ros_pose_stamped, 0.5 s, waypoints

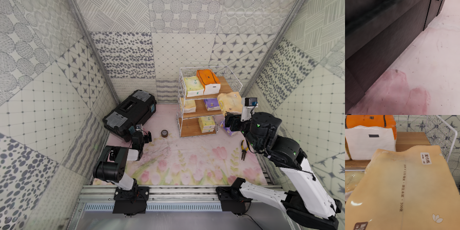R 254 -214 454, 96 6 -27, 6 -100 2, 78. L 378 289 62, 88 7 -47, 9 -100 3, 93. Camera -119 76 892, 63 -1 -77, 0 -100 1
right_pose: {position: {x: 0.2544, y: -0.2144, z: 0.4540}, orientation: {x: -0.797, y: -0.032, z: -0.603, w: 0.011}}
right_gripper: {position: 0.0782}
left_pose: {position: {x: 0.3778, y: 0.2894, z: 0.0619}, orientation: {x: -0.857, y: -0.047, z: -0.514, w: 0.010}}
left_gripper: {position: 0.0930}

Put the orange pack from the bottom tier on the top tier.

right_pose: {position: {x: 0.3039, y: -0.2378, z: 0.5394}, orientation: {x: -0.788, y: -0.031, z: -0.615, w: 0.022}}
right_gripper: {position: 0.0376}
left_pose: {position: {x: 0.3778, y: 0.2894, z: 0.0619}, orientation: {x: -0.856, y: -0.047, z: -0.514, w: 0.010}}
